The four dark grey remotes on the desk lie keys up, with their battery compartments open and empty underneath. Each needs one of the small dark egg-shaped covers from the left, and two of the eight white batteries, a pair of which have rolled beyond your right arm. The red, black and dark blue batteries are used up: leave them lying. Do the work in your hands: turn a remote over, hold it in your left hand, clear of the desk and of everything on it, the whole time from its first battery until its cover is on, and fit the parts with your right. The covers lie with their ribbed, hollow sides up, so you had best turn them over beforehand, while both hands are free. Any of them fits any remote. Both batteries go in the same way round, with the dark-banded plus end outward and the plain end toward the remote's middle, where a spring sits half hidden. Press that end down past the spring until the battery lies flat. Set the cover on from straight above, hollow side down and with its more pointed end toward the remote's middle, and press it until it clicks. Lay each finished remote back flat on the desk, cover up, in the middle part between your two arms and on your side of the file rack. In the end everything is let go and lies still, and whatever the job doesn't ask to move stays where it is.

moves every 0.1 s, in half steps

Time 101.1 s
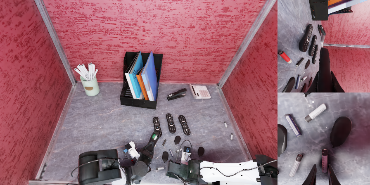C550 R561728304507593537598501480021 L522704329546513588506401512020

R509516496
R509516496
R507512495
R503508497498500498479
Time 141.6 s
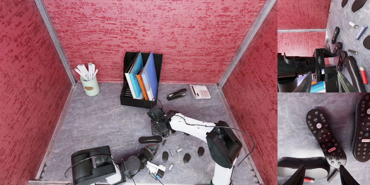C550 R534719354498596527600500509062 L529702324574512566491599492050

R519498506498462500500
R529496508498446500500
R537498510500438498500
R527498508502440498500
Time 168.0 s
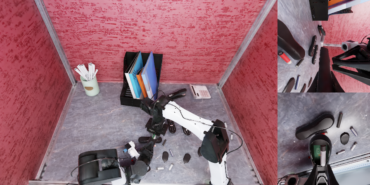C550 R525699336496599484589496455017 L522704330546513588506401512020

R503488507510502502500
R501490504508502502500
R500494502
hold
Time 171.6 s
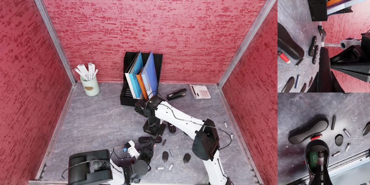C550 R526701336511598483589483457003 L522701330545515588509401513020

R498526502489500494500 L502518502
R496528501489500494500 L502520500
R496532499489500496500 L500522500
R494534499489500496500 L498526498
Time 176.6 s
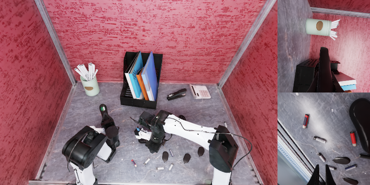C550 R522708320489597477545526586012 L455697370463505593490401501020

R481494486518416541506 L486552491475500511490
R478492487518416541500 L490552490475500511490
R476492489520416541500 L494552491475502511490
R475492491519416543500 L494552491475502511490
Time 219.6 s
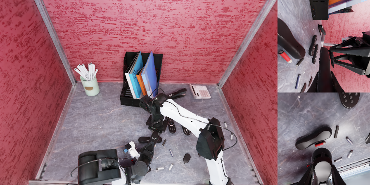C550 R528701342505599489590491457033 L522704329546514588506401512020

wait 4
R496500499
R495502497
R495504497
R495508497
R495508497
R494508499
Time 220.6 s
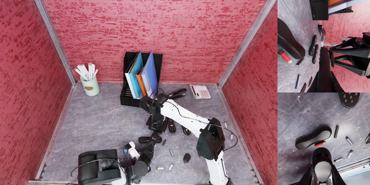C550 R528701342504599489590491457033 L522704329546514588506401512020

R496506499
R496506499
R496506499
R496506499
R496506499
R496504499
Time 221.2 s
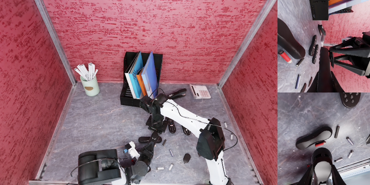C550 R528701342504599489590492457033 L522704329546514588506401512020

R498504500
R498504500
R498504500
R498504500
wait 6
R498504500
R498506500
R498506500
R498506500
R498504500498500500507
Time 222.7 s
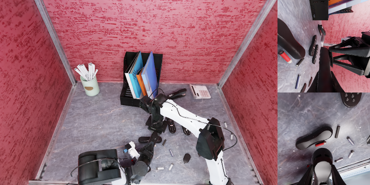C550 R527702342504599489590491457033 L522704329546514588506401512020

hold
hold
hold
hold
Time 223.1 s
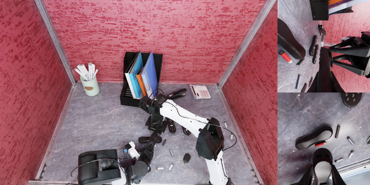C550 R527702342504599488590491457033 L522704329546514588506401512020

R500498500500500500514
R500498500500500500505
hold
R500496500502500500495
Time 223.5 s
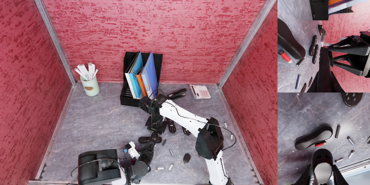C550 R527703342504599488590491457038 L522704329546514588506401512020

R500494502
R502494502
R502494502
R502496502502500500540
R502496502502500500540
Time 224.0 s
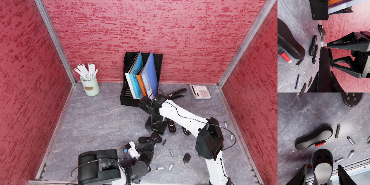C550 R527703342504599488590491457066 L522704329546514588506401512020

R502496502502500500526
R502496502502500500505
R502496502
R502496502
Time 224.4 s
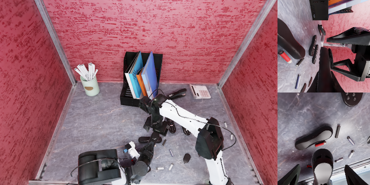C550 R527703342505599488590491457081 L522704329546514588506401512020

R502496500
R502496502
R500496500
R502496500
R502496502
hold
R500496500
R500496500
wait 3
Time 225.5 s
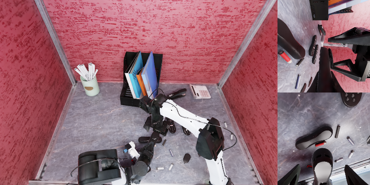C550 R527702342504599489590491457081 L522704329546514588506401512020

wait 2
R500506498495500495500 L500500500518504532490
R499508496491500492500 L500500500535510567490
R501514494488500487500 L500500500552514599490
R504526489483500482500 L500500500563516618490
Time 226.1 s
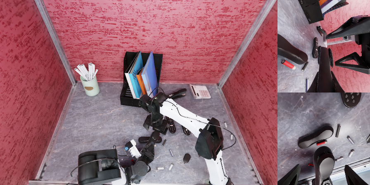C550 R526700343504599489590491457081 L522704330546513588535406496020

R510538482480500477500 L500500500565518626490
R513540478479500475500 L500502498566518631490
R512530482482500480500 L500504498551512599490
R512526484483502482500 L500504498544512589490
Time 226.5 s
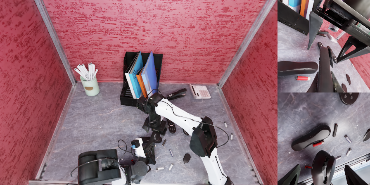C550 R527703341511598483589483457081 L522703330546513588576442469020

R514524483483502482500 L500504500542510583490
R514522483485502485460 L500504500532508562490
R514522483485500485460 L500504498520506541490
R514518483487500485460 L500504498510502521490
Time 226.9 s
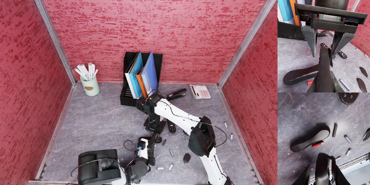C550 R527704341513597482588480457038 L522703330546513588586470460020

R514516483486500487460 L500504498504502511490
R511518486488500487466 L500504498503502507490
R511518486488500489477 L500504498
R512516484488500489477 L500504498
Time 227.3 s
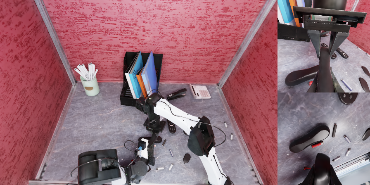C550 R527704341513597481588480457024 L522704330545513588587473459020

R514514483488500489477 L503504497
R514512483488500489490
R516508483490500490490
R516504483490500492490 L502494500
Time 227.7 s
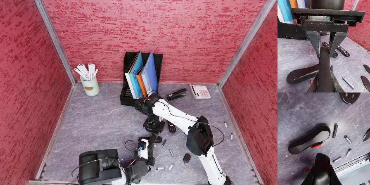C550 R527706341515597480588478458023 L522705330545515588588474459020

R516500483491500492490 L502492500
R516498483491500492490 L504490501
R516498483491500492490 L502490500
R516498483491500492490 L502490500
R516498483491500492490 L502490500
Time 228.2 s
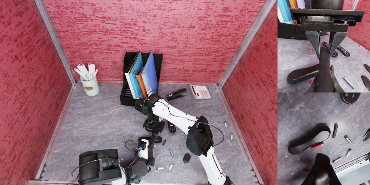C550 R527706341515597480588478458023 L522705330545515588588475459020

R516498483491500492490 L502490500
R516498483491500492490 L502490500
R516498483491500492490 L502490500
R515498485491500492490 L502490500
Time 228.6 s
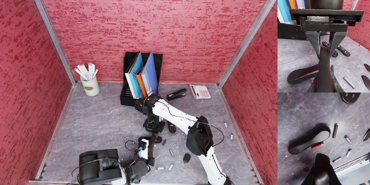C550 R527706341515597480588478458023 L522705330545515588588476459020

R515498485491500492490 L502492500
R515498485491500492530 L502492500
R515498485491500492530 L504490501
R515496485493500492524 L502492500499500494490
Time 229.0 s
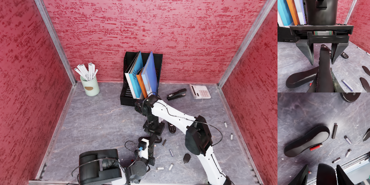C550 R527709340517596477587474459051 L522702330546510588587475457020

R512480490 L500510500494498499490
R508466493 L496524499491498504490
R508466493 L496526499491498504490
R505466495505502507522 L496526499475496474490
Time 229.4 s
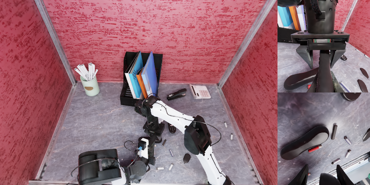C550 R528710340518595476587473459051 L522701330546509588586473457020

R503468497507502514522 L496522499460492440490
R501474496512502519512 L496518499444488408490
R495490505515502526500 L498516500436486388490
R477504520520502533500 L498514500432484379490
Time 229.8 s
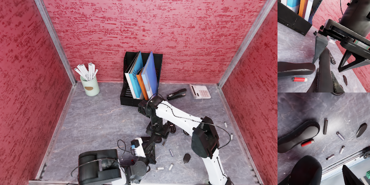C550 R532706335516596476587475458073 L524701329548510587565429473020

R462512535524502540500 L494516501428482376490
R452510543528502543500 L484522507432480389490
R452504545528502543500 L480526508438482405490
R451498547527502538484 L478532508455484441490
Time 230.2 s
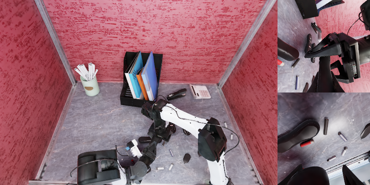C550 R533708334509597478588482456070 L525699328550508586513401501020

R451496549525500534484 L478536510471488471490
R453494547522500529491 L476540509482488496490
R460494545521500525500 L474544509488490510490
R460492545521500525500 L476544509493490515490
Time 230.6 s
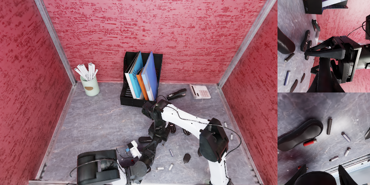C550 R531708334505598480588486456058 L525698328551507586498400509020

R462494545521500525500 L476544509494490519490
R462494543520500523460 L476542509494492519490
R467496542519500518460 L478540508496494520490
R478496534516500512460 L478538508496492520490
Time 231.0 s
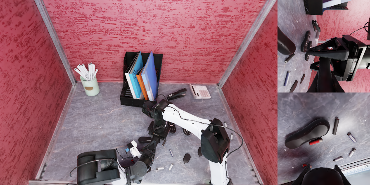C550 R529708336499598482589493456044 L525698329550507586498400509020

R481496531514500511460 L480538506496494518490
R484496529512500509460 L481536504495494515490
R486494528513502507490 L483534503495496513530
R489494524511502504490 L487532501495496513530
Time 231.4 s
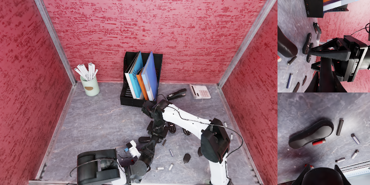C550 R527708338496599485590497456044 L523701330547510588502401510037

R492494521509502504490 L490528500496498509524
R502494511 L506506493
R507494506 L508504490
R507494504 L510504490499506504500
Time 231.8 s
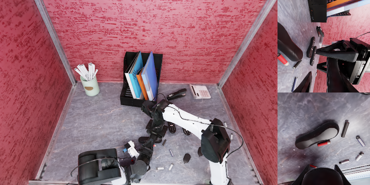C550 R525708339494599487590500456044 L521703331544511589503401511050

R520498529 L503502476499506504500
R534502552 L496502462499506504500
R546510573 L490502449501508506500
R555524589 L486506440500510508500
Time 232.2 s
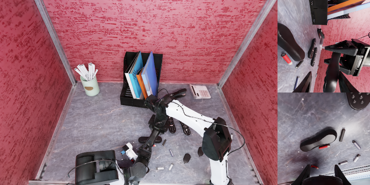C550 R528704345492599490589502454044 L519703329542512590503401512050

R517530581500506492490 L502494453517516534500
R466534554494506491490 L526460473535522548500
R434540523489504494490 L544438485541526548500
R423556514487510493490 L548436484548530561500
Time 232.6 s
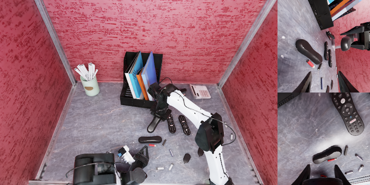C550 R530700364494600500585506447044 L512711325537521591542409504050

R430572514486516491490 L553436483552534572500
R438578513486518491490 L553434483548534561500
R441602508486520491490 L555434483554536573500
R447616499486524491490 L557434483558538582500
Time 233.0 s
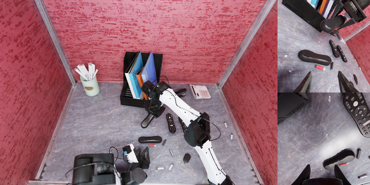C550 R524703371495600503579506440044 L511711325536521591574434486050

R453606490488520491490 L557434483550536562500
R453610490489518494490 L557434483546534555500
R452606494493514496490 L557434483541532546500
R449604497494512499490 L557434483539532539500
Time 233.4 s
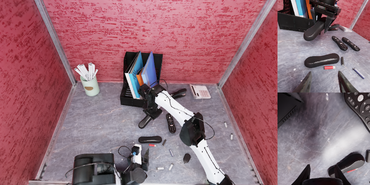C550 R522711373500600503572502431044 L511711325536521591592477469050

R449602497494510501490 L557434483535530530500
R450598493492508500490 L557434483530528521500
R456584486492504500490 L557434483523526505500
R459580481492500500490 L557434483528526514500
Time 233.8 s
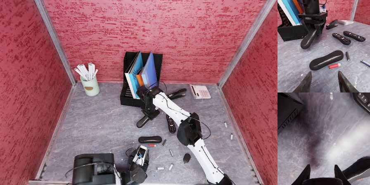C550 R520716376501600506567504426044 L511711325536521591592508462050

R465580474490498500490 L557434483532528523500
R465586472488496499490 L557434483536530534500
R468584469486496499490 L557434483536530534500
R467582471487494501490 L557434483545534557500
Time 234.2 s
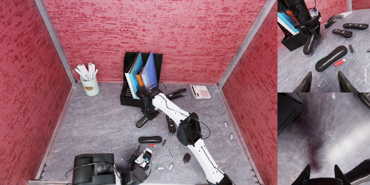C550 R519719377501600507566505425044 L511711325535522591582540459050

R470588469486494499490 L557432483557538578500
R470582467486494499490 L559430482548536555500
R468570469487494501490 L559430482532530523500
R468568469487494501490 L559430482520524494500
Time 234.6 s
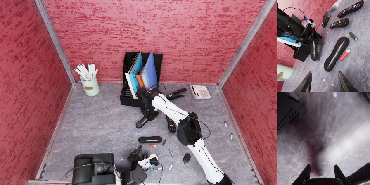C550 R519721377501600507566504425044 L511712325535522591554574461050

R471568465486494499490 L559430482513522478500
R471564465486494499490 L559430482510520471500
R471564465486494499490 L559430484507520467500
R474562468486494499490 L556430485506518464500
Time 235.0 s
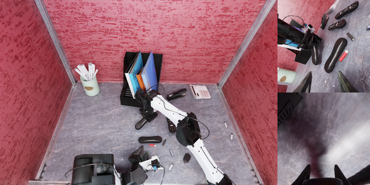C550 R517724375501600505568503426044 L514710324539520590550577461050

R483552474488498499490 L547436492505514466500
R493528486491500502490 L532452495504508472500
R501510496 L517470497502504480500
R502506498 L508478500501502484500
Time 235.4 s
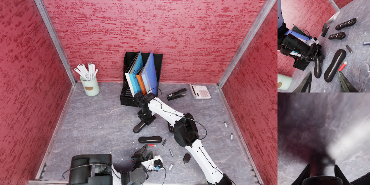C550 R515728373500600501568501427044 L518704323545515588555573459050

R504506499 L504486501501500488500
R506504501 L502492500500500492500
R506504501
R506504501
